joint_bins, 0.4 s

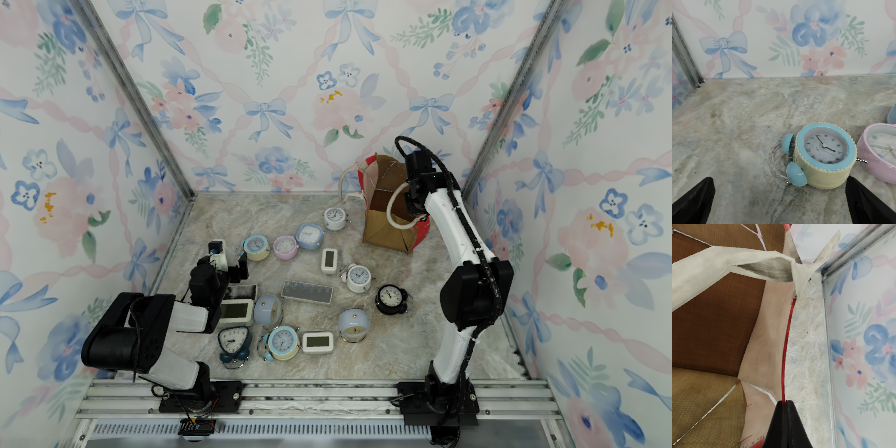R joints 8 108 111 -62 25 -2, 467 -311 246, 50 -35 -79, -5 -92 38, 2. L joints -3 89 16 58 -4 2, 376 298 105, 96 3 -27, 2 -100 -4, 92. Camera -120 -42 884, 63 0 -78, 0 -100 0

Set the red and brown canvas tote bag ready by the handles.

123 134 135 117 125 140 0 128 128 128 128 128 128 255
